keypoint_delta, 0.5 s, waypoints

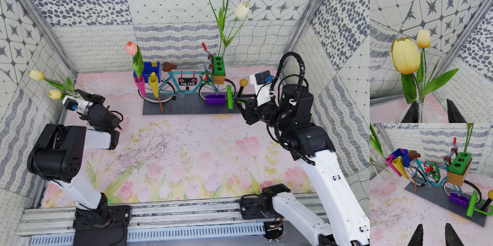R 174 540 410, -54 38 75, 83 16 53, 22. L -410 629 498, -80 -11 59, 55 -54 64, 30. Camera 858, -1 86 51, 100 1 0

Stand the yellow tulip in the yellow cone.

R500500500504501502496499498 L490515513479510482486517469
